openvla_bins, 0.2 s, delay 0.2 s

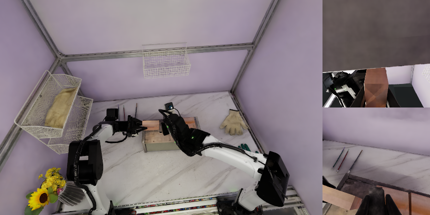R 29 54 759, -29 -38 88, 94 -28 19, 22. L -88 97 805, 100 -2 5, -4 -83 55, 20. Camera 882, -2 -63 -78

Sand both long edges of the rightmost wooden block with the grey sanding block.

117 128 124 128 128 128 0 128 136 138 129 128 129 0
